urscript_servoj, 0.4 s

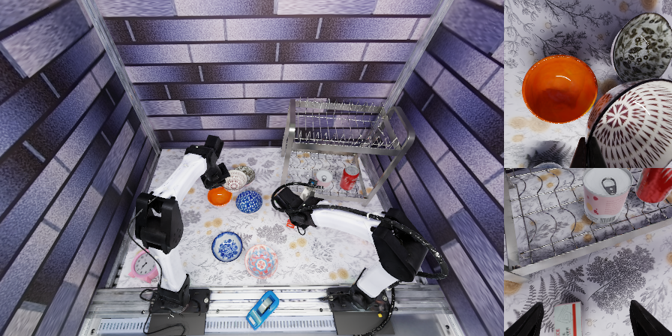R joints 45 94 57 -33 46 64, 322 -160 114, 67 -36 -66, -48 -88 0, 77. L joints -16 106 95 -63 6 -43, 391 181 156, 23 -16 -96, 41 -88 24, 4. Camera -130 56 884, 64 0 -77, -1 -100 -1
servoj([0.7825, 1.6358, 0.9956, -0.5821, 0.8068, 1.1138]) # right
rq_move(46) # right
servoj([-0.2746, 1.8543, 1.6504, -1.1052, 0.1069, -0.7429]) # left
rq_move(243) # left

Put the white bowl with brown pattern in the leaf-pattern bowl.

servoj([0.9088, 1.6928, 1.0017, -0.6650, 0.7745, 1.2612]) # right
rq_move(64) # right
servoj([-0.3144, 2.0343, 1.8937, -1.1019, 0.0540, -0.9409]) # left
rq_move(255) # left
